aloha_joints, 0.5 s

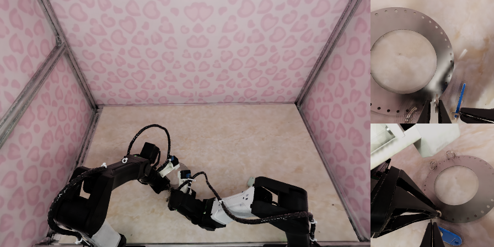R joints 72 113 53 22 31 54, 226 115 46, 69 48 -54, 26 -86 -44, 2. L joints -19 92 45 -29 24 27, 253 141 27, 5 -45 -89, -76 -60 26, 11. Camera -123 56 879, 64 1 -77, -1 -100 -1
[-0.338, 1.613, 0.782, -0.513, 0.426, 0.465, 0.12, 1.251, 1.980, 0.919, 0.386, 0.534, 0.940, 0.02]

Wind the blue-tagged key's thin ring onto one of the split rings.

[-0.374, 1.732, 0.953, -0.775, 0.343, 0.493, 0.12, 1.251, 1.980, 0.918, 0.386, 0.534, 0.940, 0.00]
